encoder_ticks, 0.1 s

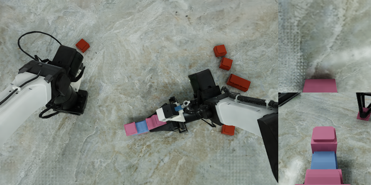R joints 20 119 54 -6 -71 -71, 273 -41 35, -21 93 -31, 97 22 -1, 31. L joints -18 114 76 -53 0 -7, 334 190 21, -2 0 -100, -21 -98 0, 31. Camera 152 2 742, 29 -1 -96, -4 -100 0
2270,3402,2658,1978,1242,1244,31,1840,3342,2916,1446,2046,1968,31

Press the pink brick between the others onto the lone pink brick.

2270,3402,2658,1978,1242,1244,0,1839,3340,2919,1442,2046,1967,0
